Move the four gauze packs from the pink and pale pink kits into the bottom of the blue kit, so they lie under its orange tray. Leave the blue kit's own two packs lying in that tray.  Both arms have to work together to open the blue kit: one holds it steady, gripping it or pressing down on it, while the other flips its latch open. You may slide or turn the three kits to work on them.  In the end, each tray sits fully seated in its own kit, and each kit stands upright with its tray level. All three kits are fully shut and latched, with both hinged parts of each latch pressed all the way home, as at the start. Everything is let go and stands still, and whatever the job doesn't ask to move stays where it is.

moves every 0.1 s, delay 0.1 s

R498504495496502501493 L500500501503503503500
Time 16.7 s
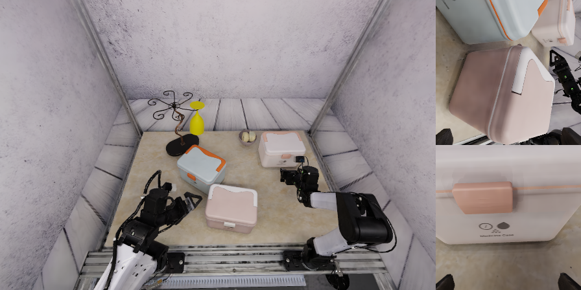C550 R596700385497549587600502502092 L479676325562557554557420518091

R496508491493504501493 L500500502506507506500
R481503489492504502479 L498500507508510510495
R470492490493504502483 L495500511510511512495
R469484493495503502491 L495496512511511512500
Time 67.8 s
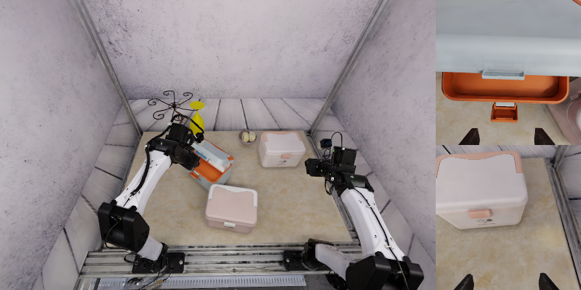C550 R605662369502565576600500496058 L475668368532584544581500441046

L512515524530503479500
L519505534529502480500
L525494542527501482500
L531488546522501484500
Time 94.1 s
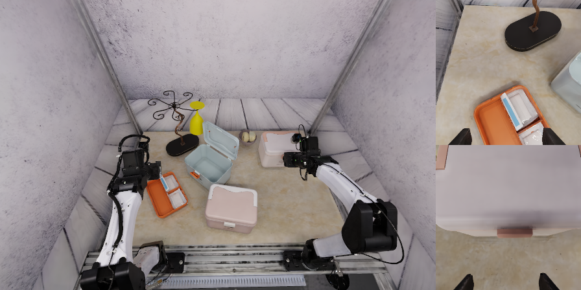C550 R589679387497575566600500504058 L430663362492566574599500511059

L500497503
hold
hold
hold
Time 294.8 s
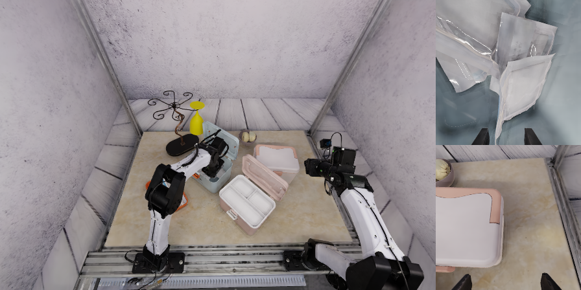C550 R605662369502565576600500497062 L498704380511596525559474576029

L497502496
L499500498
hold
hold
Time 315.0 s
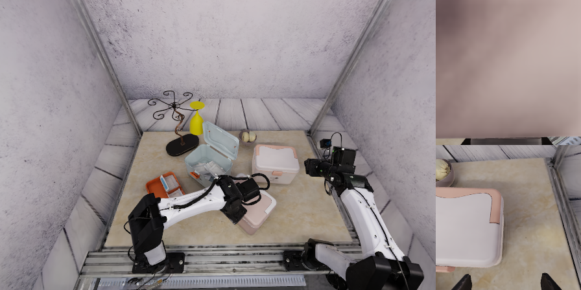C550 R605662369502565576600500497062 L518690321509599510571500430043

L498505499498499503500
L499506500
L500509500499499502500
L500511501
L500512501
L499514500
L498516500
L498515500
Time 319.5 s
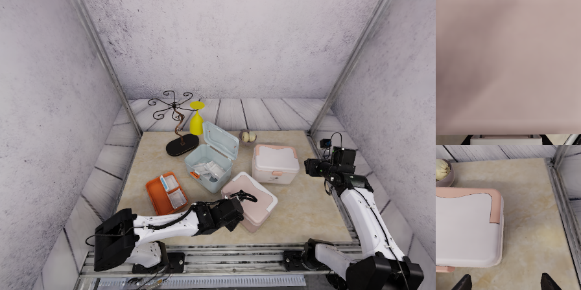C550 R605662369502565576600500497062 L521695324544577546572500431051

L497501496500501501507
L501496499
L502494500
L502494501
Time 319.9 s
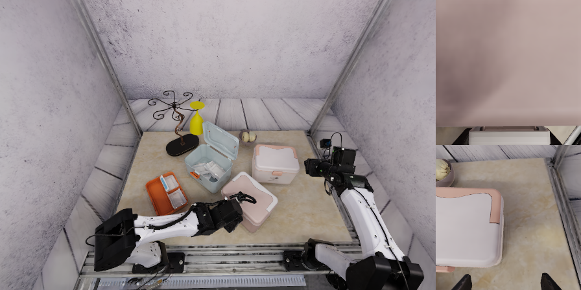C550 R605662369502565576600500497062 L520696324543578545572501431055

L499493500501499499500
L496493498
L496486496503499496495
L496480495505499493495
L497480497510498488494
L500483501515498484494
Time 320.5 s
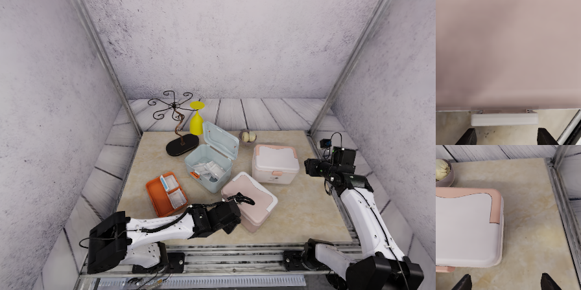C550 R605662369502565576600500497062 L518692321547575547571499430049

L502489504516498483494
L505488506516498483494
L510486509512499486494
L512486509508500490494
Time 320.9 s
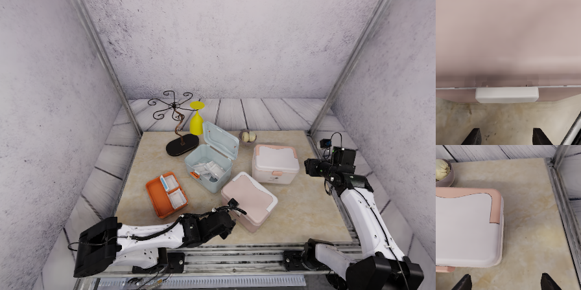C550 R605662369502565576600500497062 L516695320554564555571500430040

L514486511506500493494
L513491511505500496494
L510494510504499497494
L510493511503499497494
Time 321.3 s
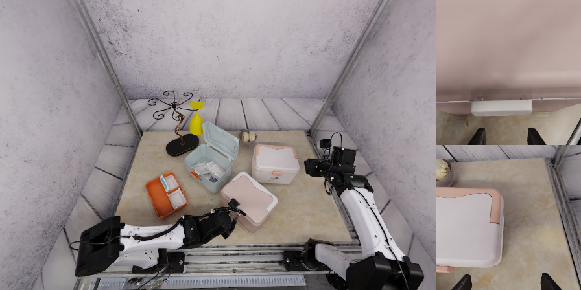C550 R605662369502565576600500497062 L519694321556561556571500429032

L511491512503499496494
L511492512503499497494
L512491511503499497494
L513490510502500497494
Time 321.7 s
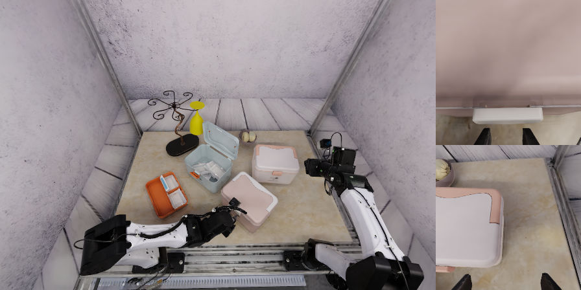C550 R605662369502565576600500497062 L519696323555562557571501430024

L512487510502500496494
L511487508502500496494
L510487506503500496494
L511487505503500496494
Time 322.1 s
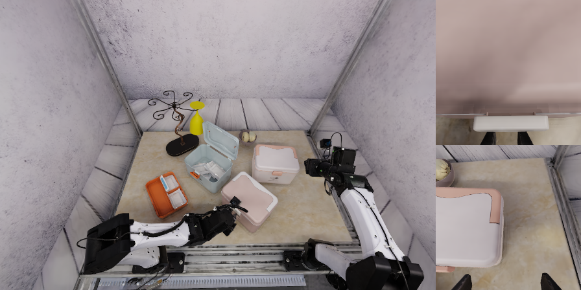C550 R605662369502565576600500497062 L520696324554562557572501430015

L511487505503500496494
L510487505503500495500
L509487505503500495500
L507488504502500496500
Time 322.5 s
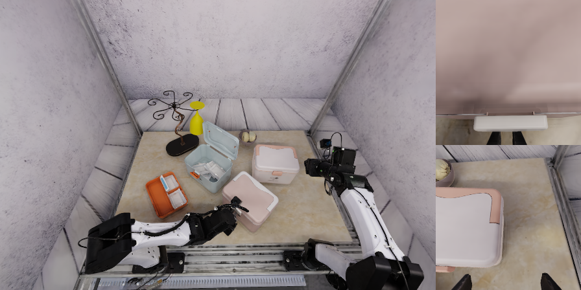C550 R605662369502565576600500497062 L521695325555561557572501430009

L506491504502500497500
L504494503
L500499502
L498502501
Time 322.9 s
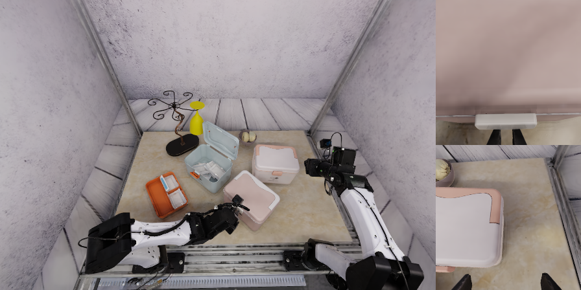C550 R605662369502565576600500497062 L523692325557558558571500430009

L498502501
L497503500
L498503500
L498503500
L498503500
L498502500
L498502500
L498503500
L498502500
L498502500
L498502500
L498503500
L498502499
L494504498499500503500
L490505497498499504500
L487496492498500504516
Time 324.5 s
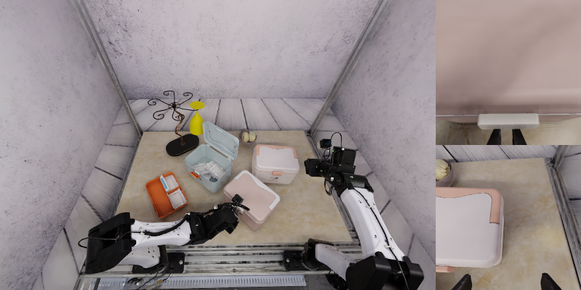C550 R605662369502565576600500497062 L522693326556559559572501431009

L485485488498500503516
L489475487499501499514
L495471488500501497506
L500480490499501497500
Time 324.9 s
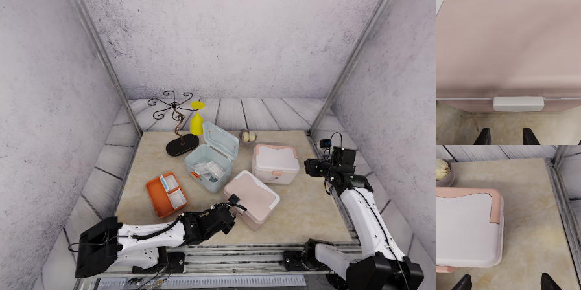C550 R605662369502565576600500497062 L518687324555558560573502431029

L501490492
L500496494
L501496495
L502495495
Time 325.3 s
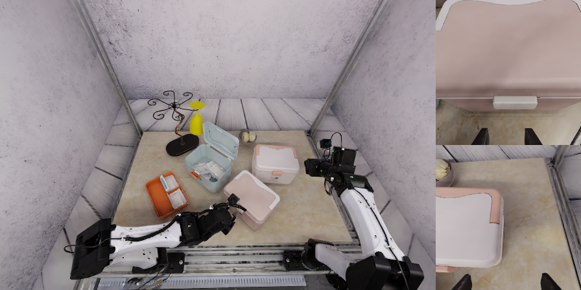C550 R605662369502565576600500497062 L518686323555559560573502431029

L502494495
L503494496
L502494498
L502497499
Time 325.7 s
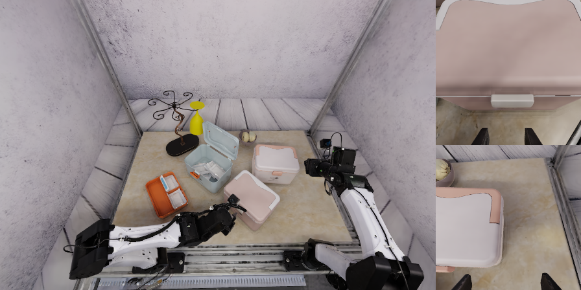C550 R605662369502565576600500497062 L518685322556558559572500431029

hold
hold
hold
L494497496499500503516
L487495493498499506516
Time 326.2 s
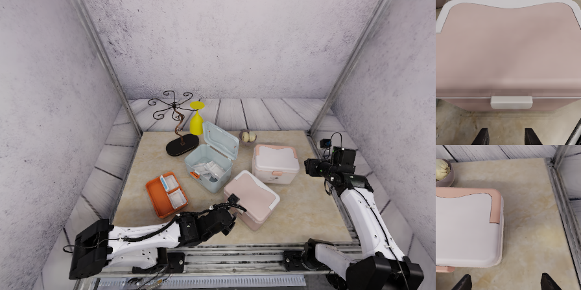C550 R605662369502565576600500497062 L518685322556559559572501431037

L480482493499496504525
L474474496499492502517
L465484507499484501508
L458498516498479501500
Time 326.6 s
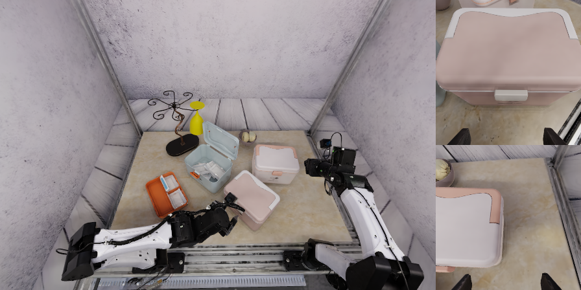C550 R605662369502565576600500497062 L514675320555558560575498434061

L452515522497476504500
L449522525496475505500
L458523519497480505500
L459525518496480506500
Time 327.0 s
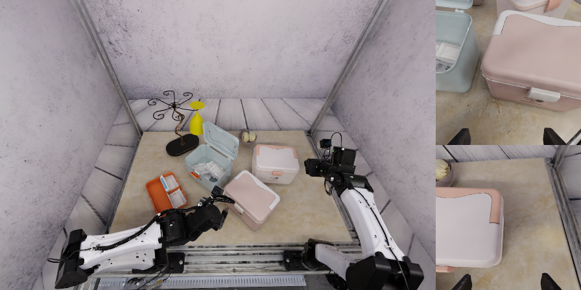C550 R605662369502565576600500497062 L501675326542559569587495452061

L458525518496480505500
L463522517497482505500
L460523517497482505500
L459522518497481504500
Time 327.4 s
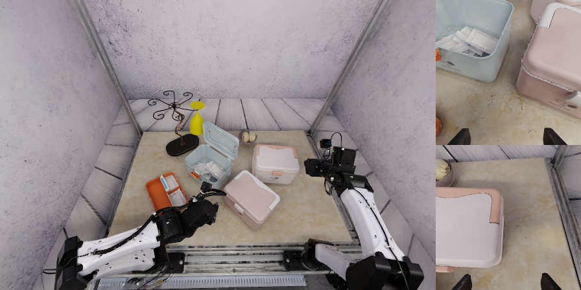C550 R605662369502565576600500497062 L492679330529562573594494467061

L462521516497483504500
L461522516497482504500
L460522517497481504500
L463521515497483505500
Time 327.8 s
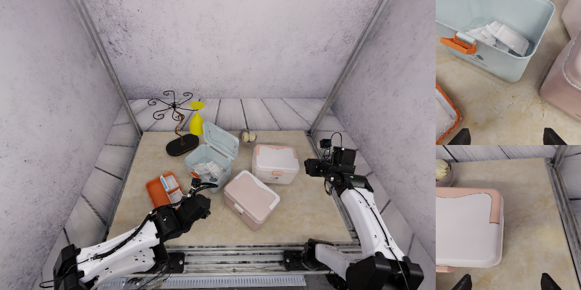C550 R605662369502565576600500497062 L480683337513564576599493489061

L462521515497483505500
L461522516496482505500
L464522514496483504500
L464522515496483504495
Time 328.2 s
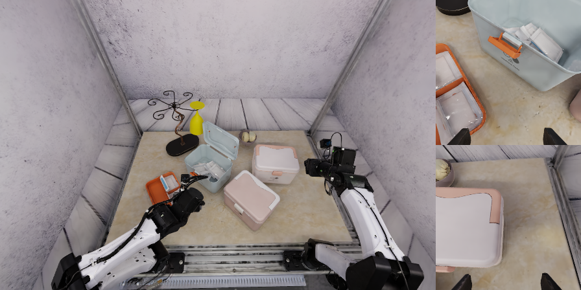C550 R605662369502565576600500497062 L470685341500566575600494505061

L463523516496482503495
L466521514496484503500
L466521514496483502500
L465522514496483502500
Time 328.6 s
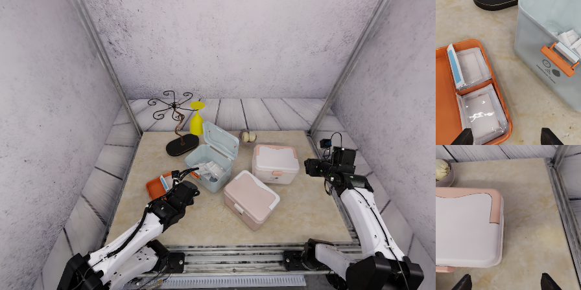C550 R605662369502565576600500497062 L459689346485568572597496524057

L467519513497484501500
L470518511497486501500
L474516510497487501500
L476516509497488501500
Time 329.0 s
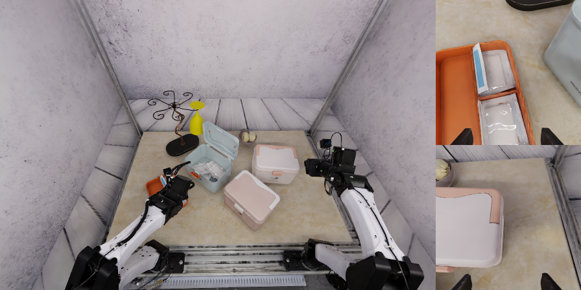C550 R605662369502565576600500497062 L449693350473570566592498540057

L479514508497490501500
L484508508499492500500
L487506507499493500500
L489505507500494500500
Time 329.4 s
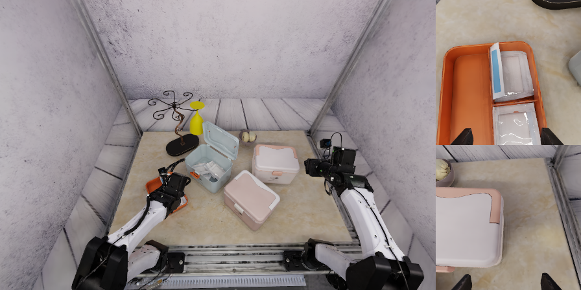C550 R605662369502565576600500497062 L444696352467572561587499549057

L489505506499494500500
L489506505499494501500
L489505505499495501500
L489506504499495501500
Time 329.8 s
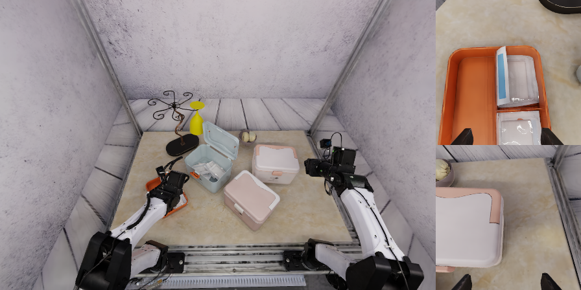C550 R605662369502565576600500497062 L441697354464572559585499553057

L490505503499496501500
L493504502499497501500
L496503501
L496503501
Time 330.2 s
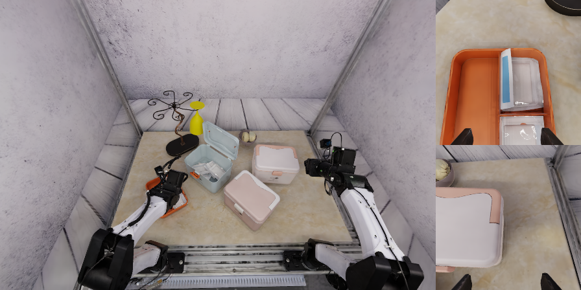C550 R605662369502565576600500497062 L440697354463572558584499555057

L496503500
L496504500
L496503500
L497501500
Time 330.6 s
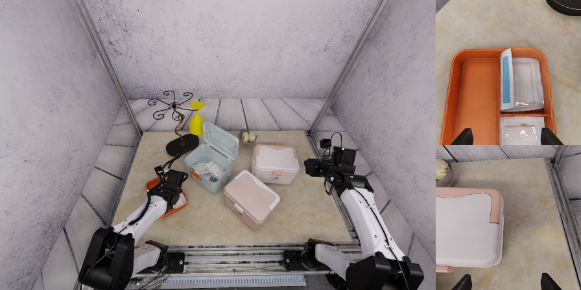C550 R605662369502565576600500497062 L440698354462573557583500555057

L498500500
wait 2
L499503501502499500500
L500506503503499500500
L499521500
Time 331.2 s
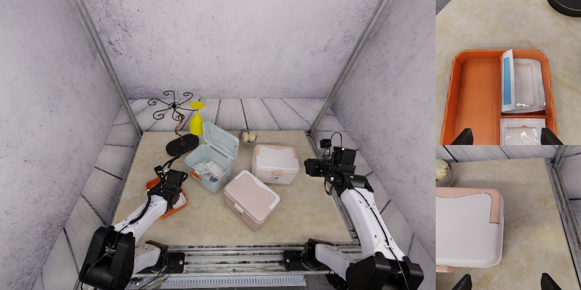C550 R605662369502565576600500497062 L439698356462571559583498556057

L497534495
L497536491
L498529494
L499521498
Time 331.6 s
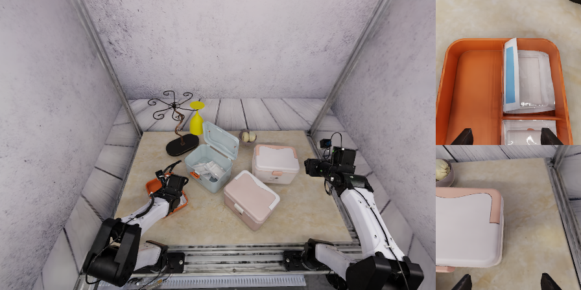C550 R605662369502565576600500497062 L439707354461572557583500556057

L499518498
L499517497
L499515496
L499515495
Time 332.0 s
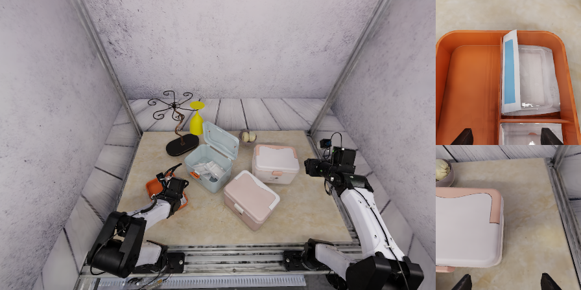C550 R605662369502565576600500497062 L439711354461571559583498556057

L498513494
L498512493498500501500
L498512492
L497514490496500501500
